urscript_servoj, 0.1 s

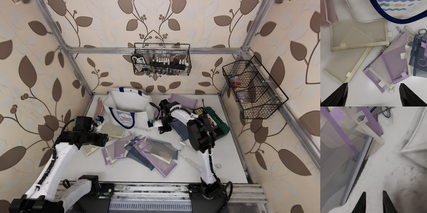R joints 28 123 96 -59 -22 -72, 344 -49 62, -12 36 -93, 98 21 -5, 23. L joints -2 57 51 -58 3 12, 238 289 170, 44 -6 -89, -23 -97 -5, 76. Camera -122 -57 896, 63 1 -78, 1 -100 -1
servoj([0.4916, 2.1491, 1.6692, -1.0254, -0.3771, -1.2641]) # right
rq_move(193) # right
servoj([-0.0279, 0.9967, 0.8954, -1.0182, 0.0533, 0.2034]) # left
rq_move(48) # left

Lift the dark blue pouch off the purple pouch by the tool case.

servoj([0.4746, 2.0676, 1.6059, -1.0014, -0.2842, -1.0671]) # right
rq_move(192) # right
servoj([-0.3923, 1.0167, 0.8912, -1.1767, -0.0874, -0.1570]) # left
rq_move(51) # left
